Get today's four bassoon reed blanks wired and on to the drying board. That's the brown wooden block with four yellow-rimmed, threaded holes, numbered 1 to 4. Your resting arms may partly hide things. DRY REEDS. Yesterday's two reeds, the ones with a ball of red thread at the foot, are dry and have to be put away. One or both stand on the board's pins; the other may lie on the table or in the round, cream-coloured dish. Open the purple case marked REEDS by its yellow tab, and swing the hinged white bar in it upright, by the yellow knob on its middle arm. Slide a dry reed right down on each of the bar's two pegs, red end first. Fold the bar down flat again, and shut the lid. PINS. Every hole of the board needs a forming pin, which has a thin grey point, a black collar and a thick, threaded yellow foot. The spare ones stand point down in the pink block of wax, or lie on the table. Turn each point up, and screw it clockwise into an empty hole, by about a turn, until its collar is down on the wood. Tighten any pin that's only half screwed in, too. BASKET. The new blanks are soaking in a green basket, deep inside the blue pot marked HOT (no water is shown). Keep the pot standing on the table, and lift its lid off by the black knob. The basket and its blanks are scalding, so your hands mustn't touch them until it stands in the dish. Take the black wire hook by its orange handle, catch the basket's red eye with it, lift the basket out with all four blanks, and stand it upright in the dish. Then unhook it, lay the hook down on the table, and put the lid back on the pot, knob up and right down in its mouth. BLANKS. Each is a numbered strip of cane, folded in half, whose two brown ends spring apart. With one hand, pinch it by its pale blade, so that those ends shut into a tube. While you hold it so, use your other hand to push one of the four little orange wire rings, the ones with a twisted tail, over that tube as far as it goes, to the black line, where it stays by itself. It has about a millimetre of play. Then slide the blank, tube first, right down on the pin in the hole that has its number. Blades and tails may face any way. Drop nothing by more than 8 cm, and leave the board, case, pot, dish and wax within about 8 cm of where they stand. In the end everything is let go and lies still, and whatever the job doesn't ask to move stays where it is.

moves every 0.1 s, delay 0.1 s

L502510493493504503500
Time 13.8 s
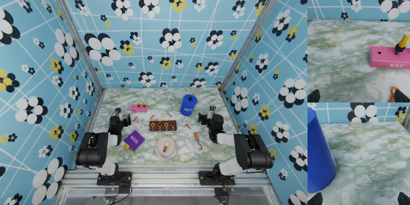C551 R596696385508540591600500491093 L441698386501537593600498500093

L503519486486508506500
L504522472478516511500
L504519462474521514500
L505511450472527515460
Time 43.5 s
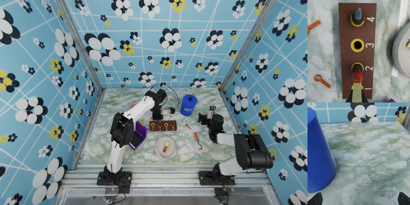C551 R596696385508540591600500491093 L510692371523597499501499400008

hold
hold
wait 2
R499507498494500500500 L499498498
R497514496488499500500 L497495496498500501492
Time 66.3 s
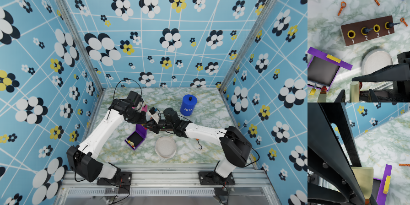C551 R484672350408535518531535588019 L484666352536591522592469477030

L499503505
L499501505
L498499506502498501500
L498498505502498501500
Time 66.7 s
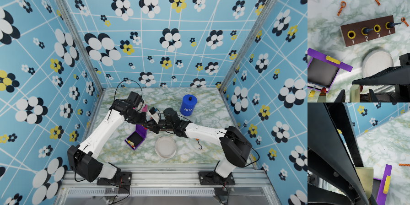C551 R484672350408535518531535588019 L484667352536591522592470476030

L498498505
L498498505
L499498504502499501470
L499498503501500500470
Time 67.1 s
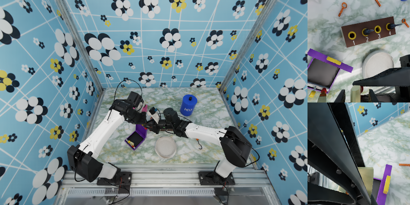C551 R484672350408535518531535588019 L484667353535591523593470477021

L500498502501500500488
L501498501501501500492
L500498502501501500492
L501498501501501500492
L501498501
L501498501
L500499501
hold
R500502499
R500502499
R500502500
R501502500
hold
R500502499
R500502499
R500502500
R501502500
hold
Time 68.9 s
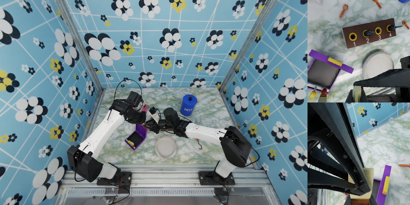C551 R484672350408535518531535588019 L484667353535591524593470478008

R500502499
R500502499
R500502499
R500502499
hold
R501502499
R501502500
R501502499
R500502499
R500502499
hold
R500502499500500499519
R500502499500500499519
R501501499500500499516
R501499501
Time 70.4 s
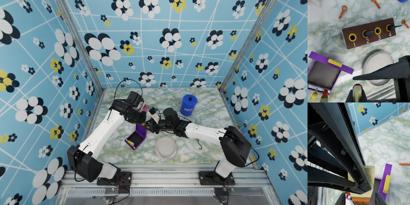C551 R484673350408536517531536588036 L484667354535590525592471475008

R501496502
R500496502
R500496502
R500496501
R504496500 L499501500
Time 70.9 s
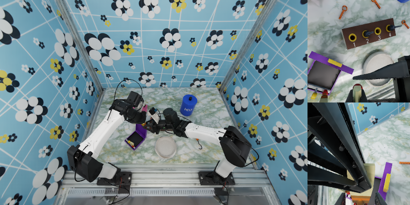C551 R484673350408537517531536588036 L484667354535590525593471476008

R507496499 L498501500499498501492
R518494500500502499500 L490505500499491505492
R526488501501503499500 L483508500499484508492
R542486515501511496500 L469515497500471514492
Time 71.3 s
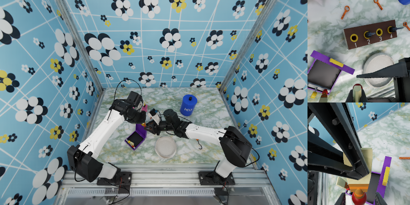C551 R487676349410539517532537587036 L483667354532591526594472481008

R552489527501517493500 L459521491500461518492
R564499544499526488500 L449524487504451520492
R573508556498533484500 L441521487509445522492
R582513557496537481500 L438519486516444522492
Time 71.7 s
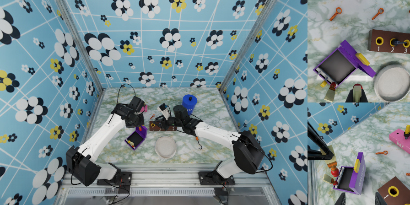C551 R503672359417544533550534580036 L473673352507594533598488515008

R587512554496539480500 L438516485521445522492
R592504547497539480500 L444515483522452520492
R596496541499539481500 L450514483523459518492
R600491531499538481500 L462514487518472514492
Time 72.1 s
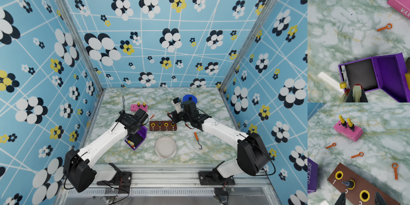C551 R530679376446561557582524552036 L459681346471586541581499559008

R602490523498538481500 L472515489513482511492
R595488514498535482500 L482511494508490507492
R588487508498532484500 L489509496504495505492
R565485504499524489500 L491506497502498505492
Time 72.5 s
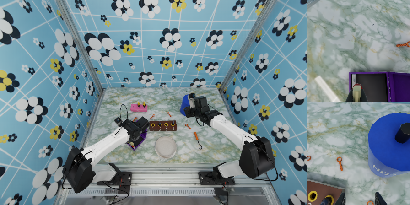C551 R560679383482570569598508517036 L453686343457579543569498573008

R547483503501517493500 L492504497500500505492
R525483502502510496500 L491503496499500506492
R513483501503506498500 L492502496499500506492
R506483501503504499500 L491502495499500506492
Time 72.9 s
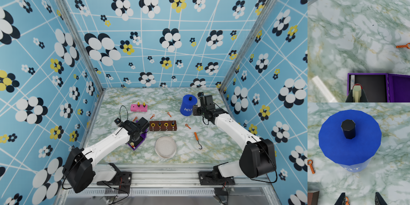C551 R574678384499573568600500502037 L453687344457579544568496574008

R505483502504503500500 L491502495499501506492
R504483502504503500500 L491502495499501506492
R504484502504503500500 L493501496499501505492
R503485502504502501500 L495499498499501504492
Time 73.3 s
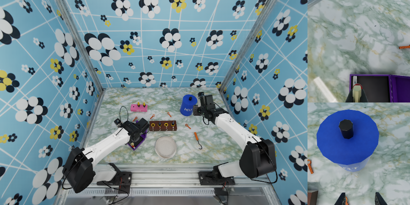C551 R574677384500573568600499501037 L452688343455578544568498574008

R502491501503501501500 L496499498
R501497500 L497499498
L498500498
hold
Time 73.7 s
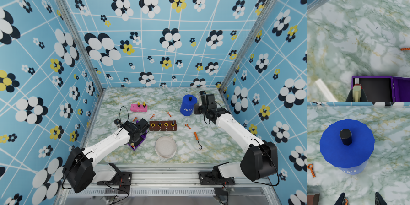C551 R575674384500571571600500499037 L451688343453577544568500574008

hold
hold
hold
hold
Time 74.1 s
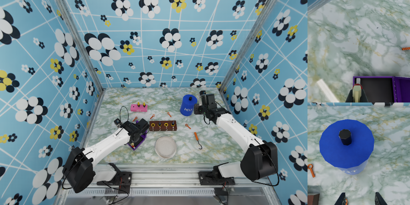C551 R575674384501571571600500499037 L450688343452576543568501573008

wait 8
R500502500
R500502500
R500502500 L502502501500500499492
R499502500 L503503501500500498492
L503506501
L504509502
L503509501
L503508501
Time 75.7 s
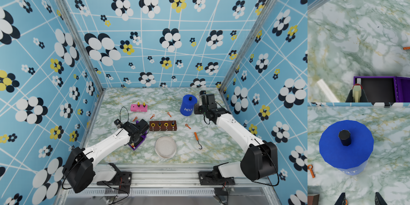C551 R575674384501570571600500499037 L450689342452576543568501573008

L503505501
L504503502
L504502502
L504502502
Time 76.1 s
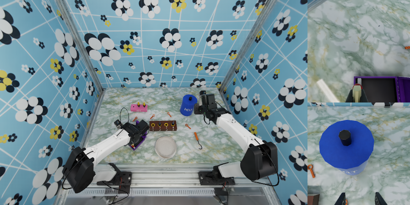C551 R575674384500570571600500499037 L450690342452576543568501573008

L504502502
L503502501
L502501501
hold
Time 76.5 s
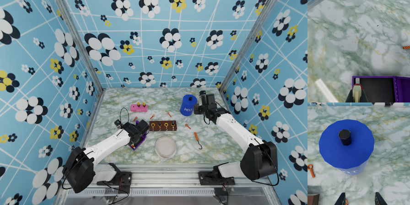C551 R575674385500571571600500499037 L451690342453577544568500573008

hold
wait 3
L500502500
L500504500
L500505500
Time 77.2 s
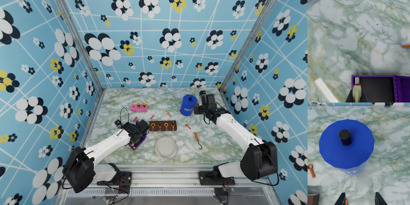C551 R575674385500571571600500499037 L451691343454577544568499573008

L499507499
L499507499
L499507499
L500507500
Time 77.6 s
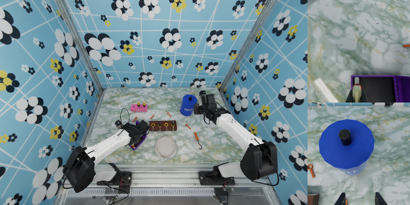C551 R575674385500571571600500499037 L451692343454577544568499573008

L499507500
L499507499
L499506499
L500505499
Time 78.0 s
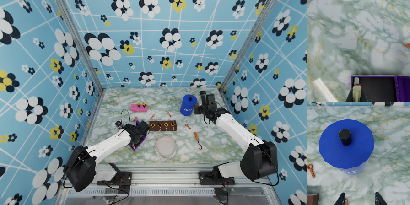C551 R575674385500571571600500499037 L451694343454577544568499573008

L499505500
L499505499
L499505499
L499505499
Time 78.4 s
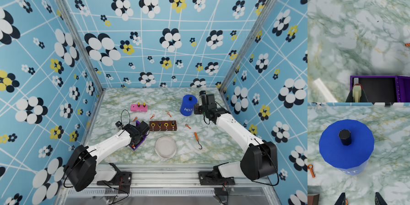C551 R575674385500571571600500499037 L451695343454577544568499573008

L499506499
L500500500
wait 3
L499498499
L498496497499500501492
L497490497
L497484496
L499481499
L500480501502500499492
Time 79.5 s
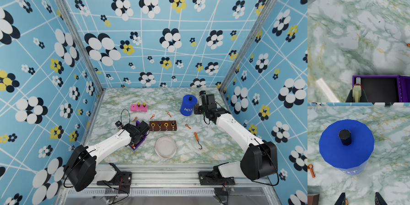C551 R575674385500571571600500499037 L451693342453577543568501573008

L500488501
L500496500
L499500499
L499501499
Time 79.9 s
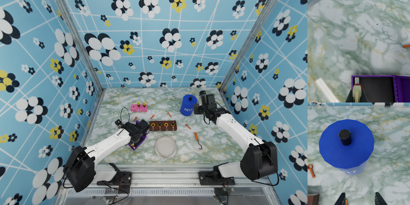C551 R575674385500571571600500499037 L451691343454577543568500573008

L499501499
L499501499
hold
hold
hold
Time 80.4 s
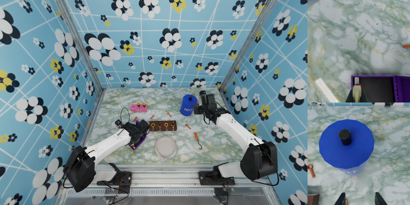C551 R575674385500571571600500499037 L451691343454577543568500573008

hold
hold
hold
hold
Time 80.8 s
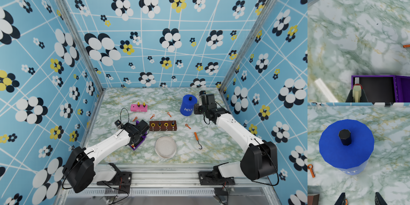C551 R575674385500571571600500499037 L451691342454577544568499573008

hold
L499502500
L499503500
L499505500
L500505501
L500505501
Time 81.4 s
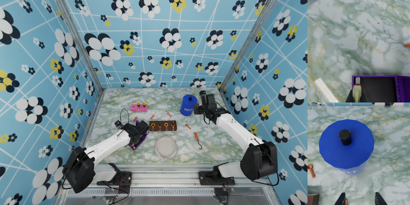C551 R575674385500571571600500499037 L451693342454577544569500573008

L500505501
L500505501
L500504501
L500503502
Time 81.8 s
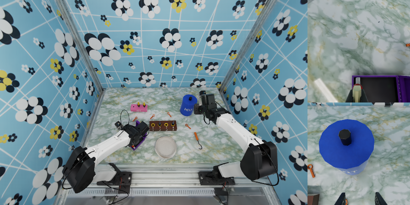C551 R575674385500571571600500499037 L451694342454577544569499573008

L500503501
L500504501
L500504501
L500504501
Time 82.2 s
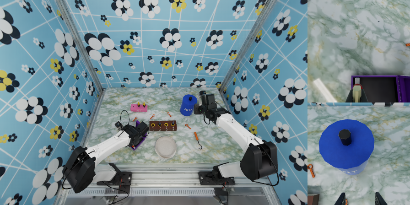C551 R575674385500571571600500499037 L451695342455577544569499573008

L500505501
L499506500
L499506500
L500507500
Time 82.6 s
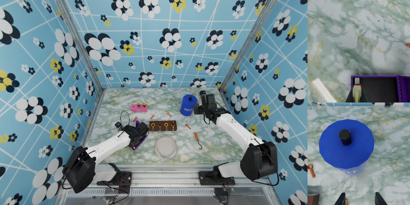C551 R575674385500571571600500499037 L451696342455577545569498573008

L500507501
L500509501
L500509501
L500510501
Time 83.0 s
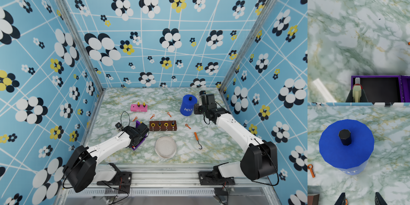C551 R575674385500571571600500499037 L451698342455577544569498573008

L500510501
L500510501
L500510501
L500508501
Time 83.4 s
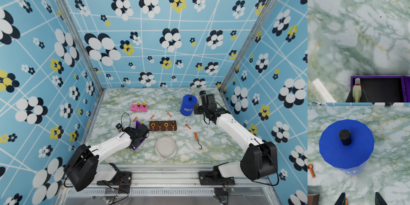C551 R575674385500571571600500499037 L451700342455577544569498573008

L500507501
L500500500500500500492
hold
hold
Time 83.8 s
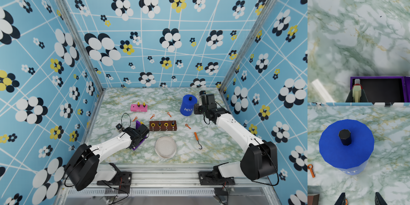C551 R575674385500571571600500499037 L451701342454577545569498573008

hold
L500500500500500500517
L499500499500500500517
L499498496499499501514
L499497494
L501491489497499502500
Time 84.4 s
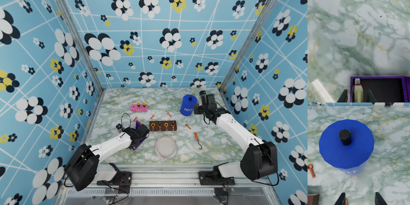C551 R575674385500571571600500499037 L451701342454577545569498573024

L503484486497499502500
L509476485496501501500
L513471485494503499500
L510473487488510496500
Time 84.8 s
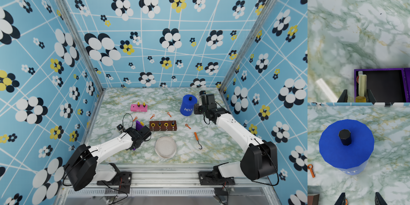C551 R575674385500571571600500499037 L453697338454577544571501571024

L506477488482517494500
L498484488478526493500
L494488490475533493500
L492495488476540492500
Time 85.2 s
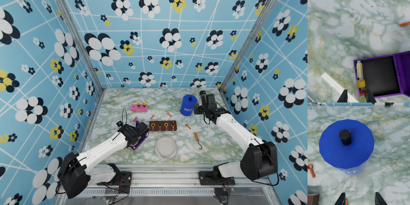C551 R575674385500571571600500499037 L454689336467585540580504560024

L495499488478545492500
L500505487483550490500
L503512485487552489500
L508517486493554488500
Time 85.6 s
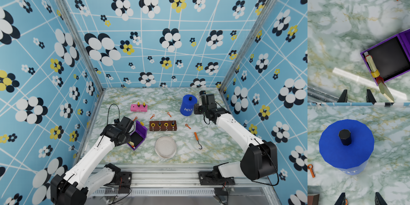C551 R575674385500571571600500499037 L448688332486594531596505528024

L514515492500555486500
L519512499509556486500
L521509505516555485500
L523505510524552486500
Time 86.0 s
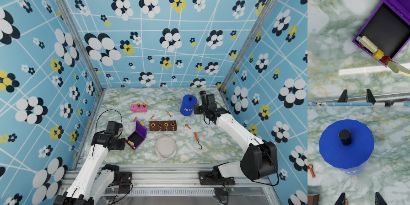C551 R575674385500571571600500499037 L447695327509596528599495484024

L523501514530549487500
L521497516531543489500
L518494517531536491500
L514492515525526494500
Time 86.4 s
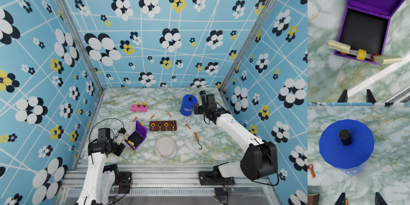C551 R575674385500571571600500499037 L449699328532587538585492447024

L510492512520518495500
L508491511514512496500
L506491510510507496500
L507491509508505496500
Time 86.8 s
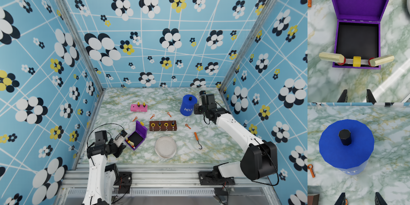C551 R575674385500571571600500499037 L450700329539581544576499435024

L506492508506504496500
L506493507506503496500
L505493506505503496500
L504494505504502496500
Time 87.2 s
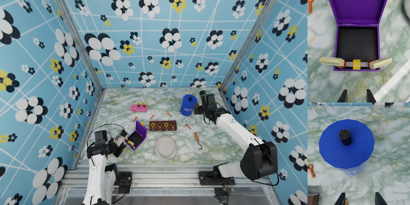C551 R575674385500571571600500499037 L451699330541579545574500433024

L503495504503501497500
L502497503
L501499501
hold
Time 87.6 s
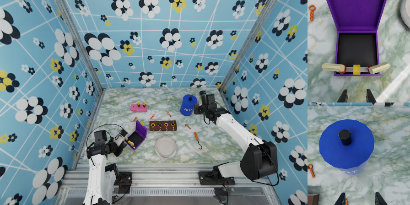C551 R575674385500571571600500499037 L452698331544576547573501432024

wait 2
L499502503500499501500
L499503506501498501500
L500507509501498502500
L502510511500497502500
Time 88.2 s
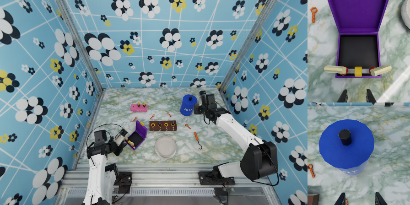C551 R575674385500571571600500499037 L452698332544575549573501432024

L503513512500497502500
L502514514500496503500
L502515513500496503500
L502514513501496503500
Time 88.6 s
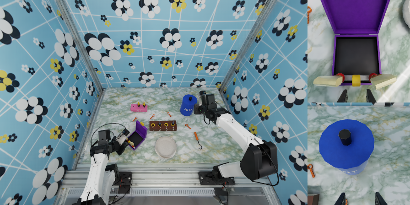C551 R575674385500571571600500499037 L455702334545576547572500431024

L501512511501496502500
L501511510501497502500
L500508507500497502500
L500507504500498503500
